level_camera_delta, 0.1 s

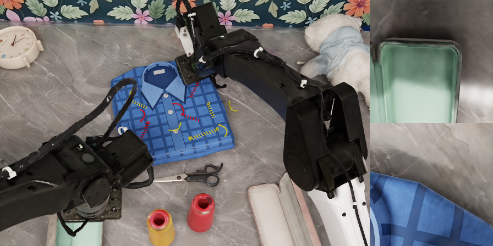R 20 650 554, -26 82 51, 90 1 44, 2. L -170 640 203, -21 96 16, 98 20 8, 0. Camera 702, 1 85 52, 100 -1 0

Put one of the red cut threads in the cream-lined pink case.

R506478495498501498498 L499497500500500500500
